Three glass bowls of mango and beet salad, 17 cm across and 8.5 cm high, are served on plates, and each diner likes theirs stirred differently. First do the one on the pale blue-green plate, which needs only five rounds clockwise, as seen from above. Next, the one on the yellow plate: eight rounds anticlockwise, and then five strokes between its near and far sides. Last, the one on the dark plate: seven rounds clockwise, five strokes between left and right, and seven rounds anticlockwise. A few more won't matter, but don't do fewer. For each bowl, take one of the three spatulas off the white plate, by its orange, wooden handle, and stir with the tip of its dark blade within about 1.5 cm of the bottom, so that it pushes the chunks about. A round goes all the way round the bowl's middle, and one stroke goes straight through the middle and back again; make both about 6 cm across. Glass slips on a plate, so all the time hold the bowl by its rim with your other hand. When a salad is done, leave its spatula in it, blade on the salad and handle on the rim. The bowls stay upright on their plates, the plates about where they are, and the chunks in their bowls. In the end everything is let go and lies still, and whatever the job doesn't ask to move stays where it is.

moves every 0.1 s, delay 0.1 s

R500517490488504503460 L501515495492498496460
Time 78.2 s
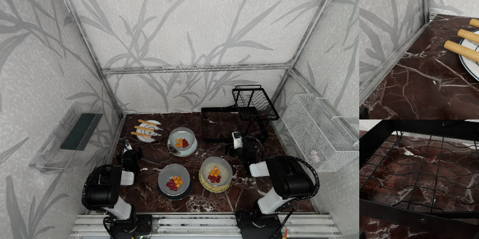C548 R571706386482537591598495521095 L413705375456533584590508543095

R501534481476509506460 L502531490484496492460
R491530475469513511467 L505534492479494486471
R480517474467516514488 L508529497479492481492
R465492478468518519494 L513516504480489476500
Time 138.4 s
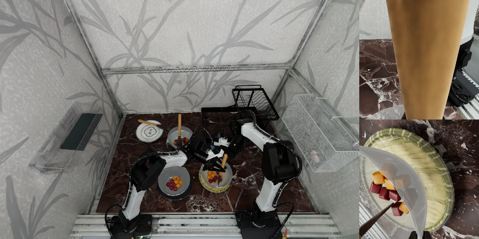C548 R554703350464588470566547559005 L550688331586515451453481413017

L495501513526500487490
L485500517526498487490
L473500517520495491490
L463499518514493495490
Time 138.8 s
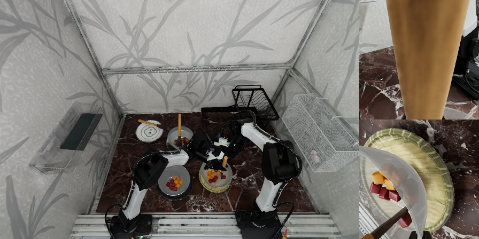C548 R554703350464588470566547559005 L551689334586514451450504413017

L460497512503491501490
L462497507494490505490
L472498498484491510490
L481498492477493512490
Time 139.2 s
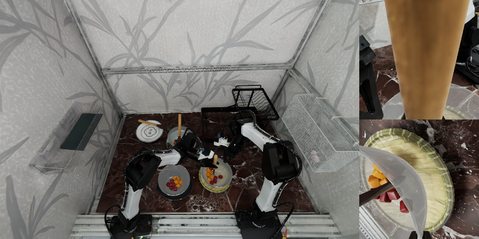C548 R554703350464588470566547559005 L539689337590515458457505410017

L496498489474496513490
L506498485474498513490
L519497484480502510490
L530497483487505506490
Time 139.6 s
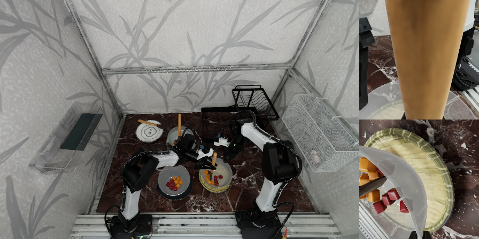C548 R554703350464588470566547559005 L539689335589516457460483410017

L534498491498506500490
L531502497507506496490
L519503507516504491490
L510502511523503488490
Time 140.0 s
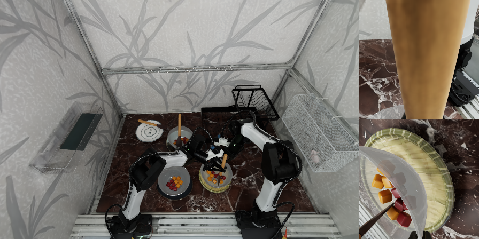C548 R554703350464588470566547559005 L551688332586514450453484413017

L494502514526500487490
L484501517526498487490
L472500518521495490490
L464498518516493494490
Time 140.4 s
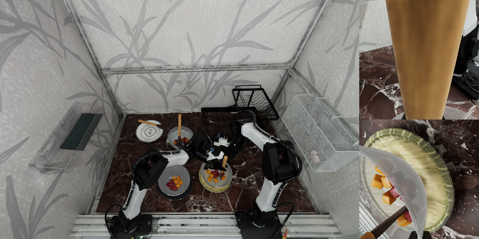C548 R554703350464588470566547559005 L550689334586514451450506413017

L461497513504490500490
L462497507494490506490
L472497498484491510490
L481498493477492513490
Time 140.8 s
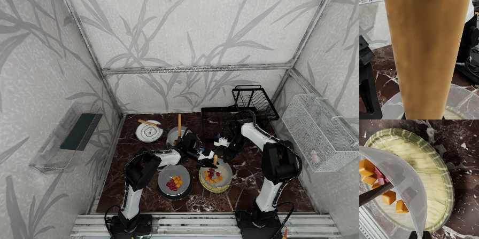C548 R554703350464588470566547559005 L539689337589515458457505410017

L496498488474495513490
L507498485473498513490
L519497486483502508490
L529497486493505503490
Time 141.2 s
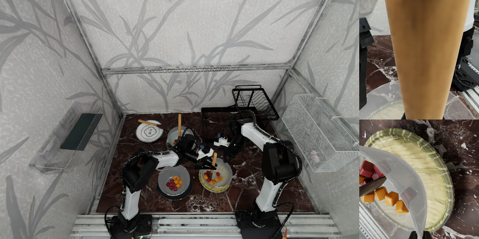C548 R554703350464588470566547559005 L540689334589516457460483410017

L523499493498504501490
L511502498
L501503501
L499503502
